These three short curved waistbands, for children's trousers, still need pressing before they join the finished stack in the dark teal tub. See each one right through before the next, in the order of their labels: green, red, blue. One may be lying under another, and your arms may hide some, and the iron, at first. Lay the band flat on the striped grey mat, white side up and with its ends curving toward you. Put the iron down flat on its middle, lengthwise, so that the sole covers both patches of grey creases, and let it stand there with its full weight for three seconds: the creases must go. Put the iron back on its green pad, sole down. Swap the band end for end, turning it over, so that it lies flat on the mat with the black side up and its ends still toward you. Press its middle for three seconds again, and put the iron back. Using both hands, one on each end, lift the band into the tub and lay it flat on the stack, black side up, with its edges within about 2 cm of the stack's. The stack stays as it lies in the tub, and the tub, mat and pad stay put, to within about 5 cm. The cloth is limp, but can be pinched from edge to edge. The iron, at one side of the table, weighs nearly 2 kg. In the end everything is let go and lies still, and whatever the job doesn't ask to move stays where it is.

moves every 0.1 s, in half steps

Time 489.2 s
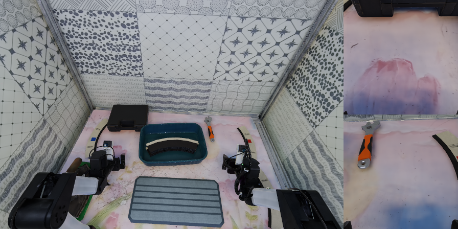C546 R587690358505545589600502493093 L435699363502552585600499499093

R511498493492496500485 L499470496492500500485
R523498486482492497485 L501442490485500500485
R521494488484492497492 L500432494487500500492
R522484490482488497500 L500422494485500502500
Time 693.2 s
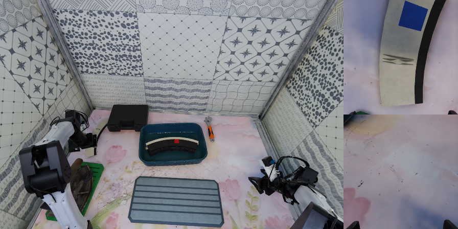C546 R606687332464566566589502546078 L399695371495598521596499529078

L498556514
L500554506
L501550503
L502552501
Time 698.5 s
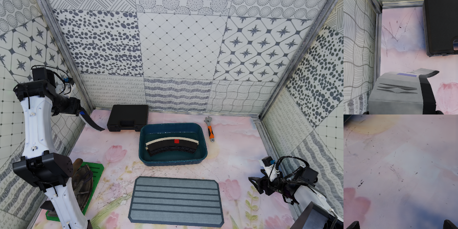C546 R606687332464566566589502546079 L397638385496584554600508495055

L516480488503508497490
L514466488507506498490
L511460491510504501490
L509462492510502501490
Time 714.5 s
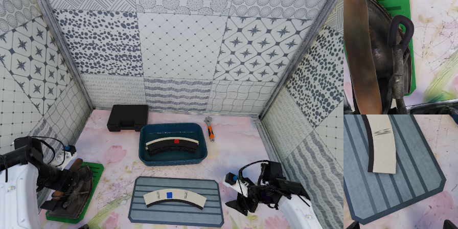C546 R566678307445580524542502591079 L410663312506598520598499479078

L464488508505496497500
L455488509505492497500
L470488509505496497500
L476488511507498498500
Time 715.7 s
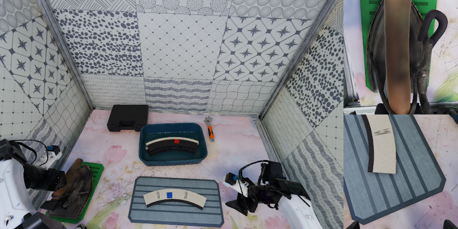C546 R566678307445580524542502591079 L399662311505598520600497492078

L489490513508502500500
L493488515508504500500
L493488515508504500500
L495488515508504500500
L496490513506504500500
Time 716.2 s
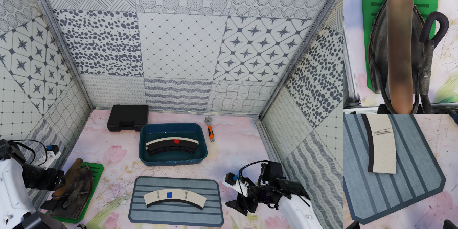C546 R566678307445580524542502591079 L398662312505598522600497491078

L496492511506502502500
L498494508
L499498504
hold
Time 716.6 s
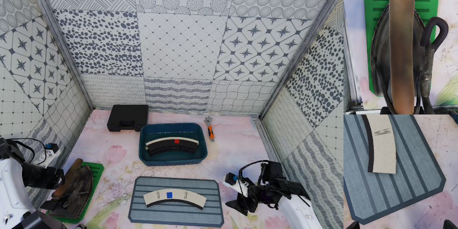C546 R566678307445580524542502591079 L398661313505597523600497491078

hold
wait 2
L501514496
L502530492
L504552489
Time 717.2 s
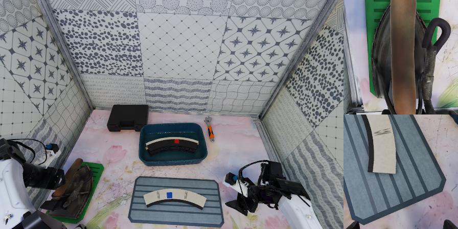C546 R566678307445580524542502591079 L397662314504597524600498490078

L505566483
L504546489
L500542494501498503500
L498538499
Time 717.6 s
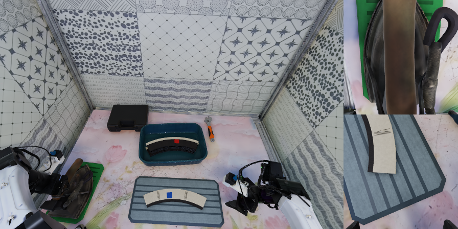C546 R566678307445580524542502591079 L398671312505597523600497491078

L502544494
L502532494
L499526497
L499524497
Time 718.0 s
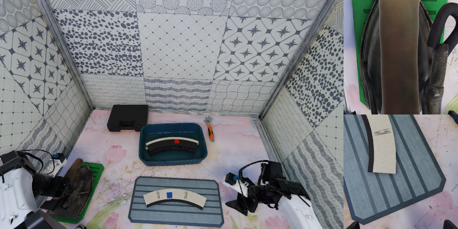C546 R566678307445580524542502591079 L398676311505597523600497491078

L502526494
L502526492
L502524494
L502524494
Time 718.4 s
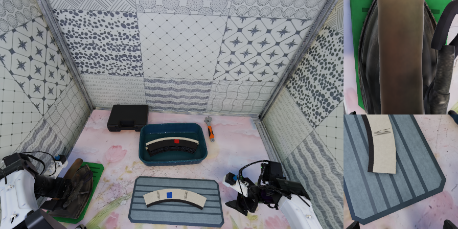C546 R566678307445580524542502591079 L398679312505597524600497491078

L504524495
L504518493
L504512493
L504508493
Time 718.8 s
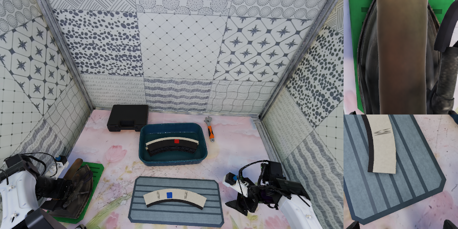C546 R566678307445580524542502591079 L398681312504597524600498491078

L504508493
L505508491
L505508491
L504504495
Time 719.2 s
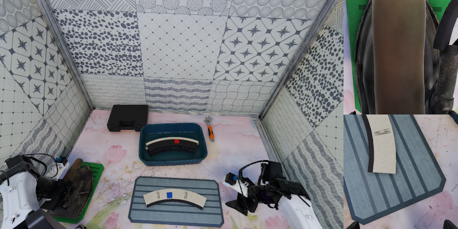C546 R566678307445580524542502591079 L398682311505597524600497491078

hold
hold
hold
L498500499500498500460
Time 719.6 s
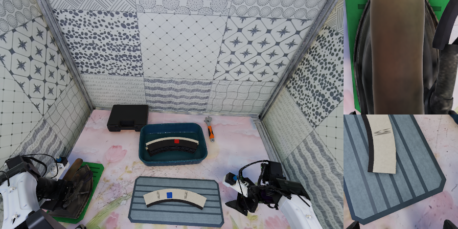C546 R566678307445580524542502591079 L399682311505597524600497491069

L498500499500496500460
L498500499500496500460
L498502499500496500461
L498500499500498500468
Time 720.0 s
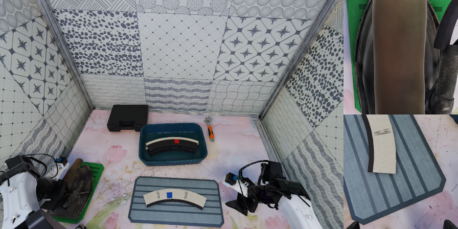C546 R566678307445580524542502591079 L398682311504597524600498492033

L500500500500498500468
L496478505504498501468
L492456512509498505490
L487424521516498509490
L482390532523500513490
L481392534523500513490
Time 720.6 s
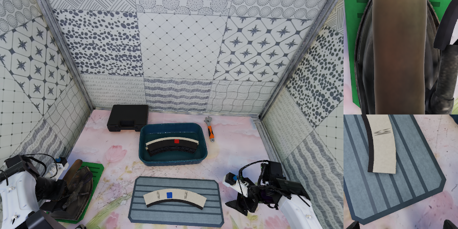C546 R566678307445580524542502591079 L399680309505598521600496493033

L479402540527502515490
L473416552533504516490
L470422556534504517490
L470422556534504517490
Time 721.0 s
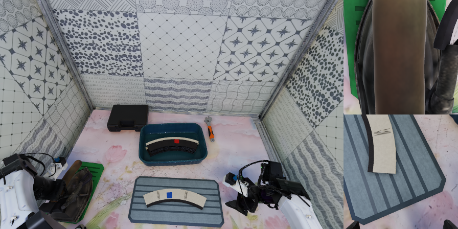C546 R566678307445580524542502591079 L400677308506598518600494494033

L470424556534504517490
L473428554534504517490
L476438549531504516490
L485450541527504513490
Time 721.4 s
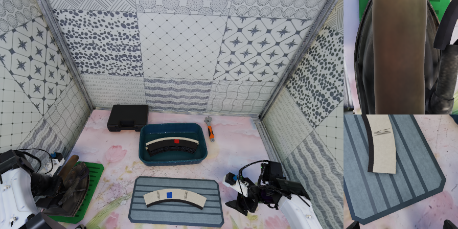C546 R566678307445580524542502591079 L398673311503597523600498494033

L490462532522504509490
L511472524515514507490
L530482518505526504490
L550488514499540502490
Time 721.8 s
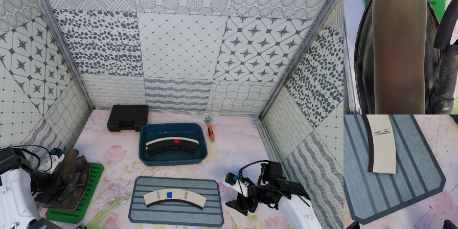C546 R566678307445580524542502591079 L398669314501595530600502491033

L570490509494550498490
L581490502490554497490
L584490499489556496490
L583490495489554496490
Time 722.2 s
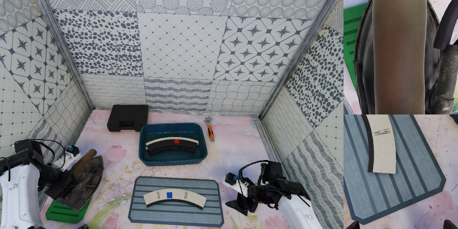C546 R566678307445580524542502591079 L411667316510596525592500461033

L581492494487554496490
L580494492487552496490
L579498487485554495490
L576502484480552496490
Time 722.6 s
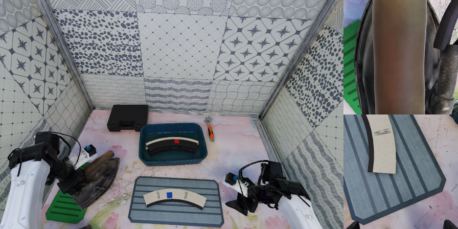C546 R566678307445580524542502591079 L423664318517597520577500436033

L576504480478552495490
L576508478476552495490
L574514477474550496490
L581516477475546499490
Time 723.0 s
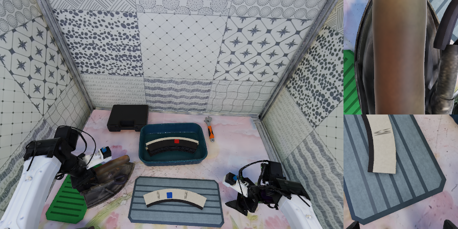C546 R566678307445580524542502591079 L435663318522597512556498417033

L586518474477540499490
L589516471480538502490
L584518472482532505490
L581520477484532505490
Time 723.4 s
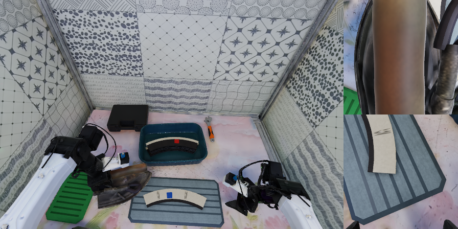C546 R566678307445580524542502591079 L451663316525597505533496406033

L579522483485530508490
L577524488489530509490
L578522491491532510490
L577522495495522511490
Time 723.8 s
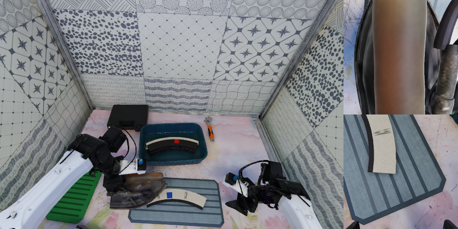C546 R566678307445580524542502591079 L464663314526597499515495401033

L574524498495514511490
L575526501496506511490
L574526504498502512490
L575526507500500513490
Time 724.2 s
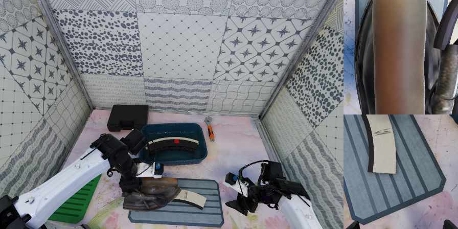C546 R566678307445580524542502591079 L478665313525597495504494400033

L577526509503500511490
L576524511505500510490
L574524513508500509490
L564536516508500509490
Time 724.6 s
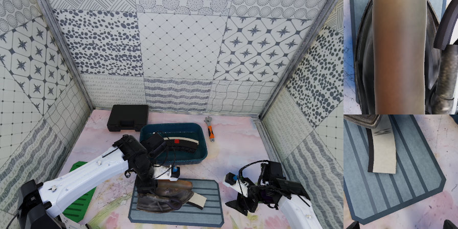C546 R566678307445580524542502591079 L492667312524597494500494400033

L555548517510498509490
L532566518510496509490
L512574516510496509490
L495576515508494509490
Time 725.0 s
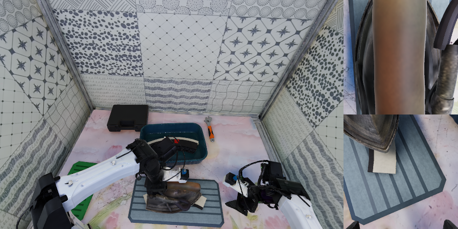C546 R566678307445580524542502591079 L501673313526596495498495400033

L486566510507496513490
L485560508504496514490
L487556508507496513490
L490556512507496511490
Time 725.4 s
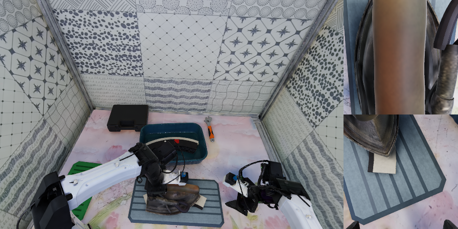C546 R566678307445580524542502591079 L500679313525597495499495400033

L490556512507496511490
L488554511507496511490
L487552508505498510490
L485556508505498512490
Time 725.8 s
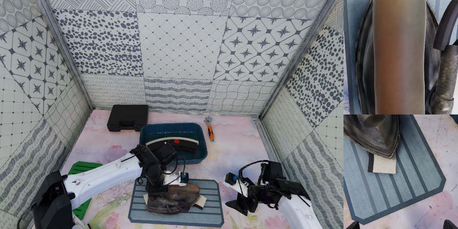C546 R566678307445580524542502591079 L501681313526596495499495400033

L484560505505498512490
L484560505507498513490
L484560505507498513490
L484560505504498514490
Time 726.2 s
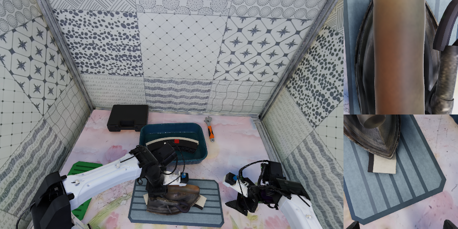C546 R566678307445580524542502591079 L501681313527596496499496400033

L481560507504498514490
L481558507504498514490
L484560505503498516490
L484558505503498516490
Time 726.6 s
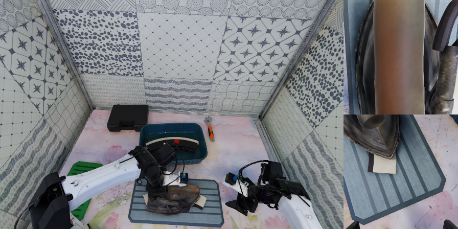C546 R566678307445580524542502591079 L501681313528596496499496400033

L481558507503498516490
L481556509503498518490
L481556509503498518490
L481556509502498520490
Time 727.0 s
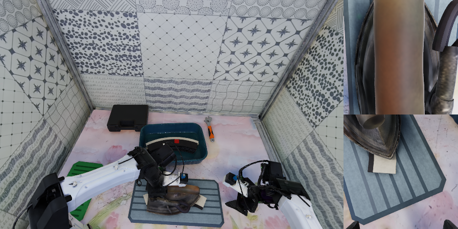C546 R566678307445580524542502591079 L501681313529596497499497400033

L481556509502498520490
L481556509502498520490
L481556509502498520490
L480556510502498520490
L480556510502498520490
L500500500500500500490
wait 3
L499502502500500500540
L499502502500500500540
L496504499499500502536
L463522478490500520506
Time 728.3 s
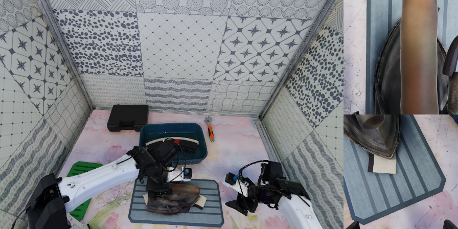C546 R566678307445580524542502591079 L508677317541591503499504400074

L448536467485500529500
L448536467485500529500
L449536469485500527500
L452532472488498526500
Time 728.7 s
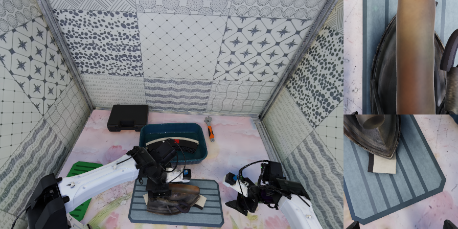C546 R566678307445580524542502591079 L506678316537593501499502400075

L460530475489500522500
L469522480490500518500
L475516486492500518500
L478512491495500522500
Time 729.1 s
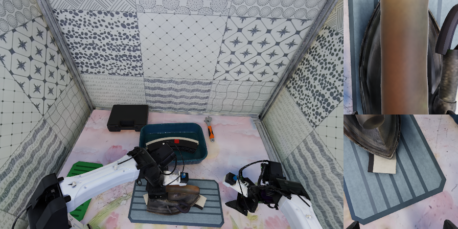C546 R566678307445580524542502591079 L501681313529596498499498400075

L487506496499500516500
L497494501502500507500
L505488504
L509488505
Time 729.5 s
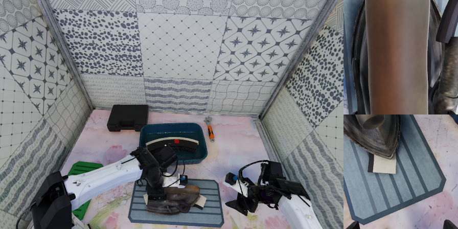C546 R566678307445580524542502591079 L499683313523597497499497400075

L511486505
L511486505
L510488503
L506496502
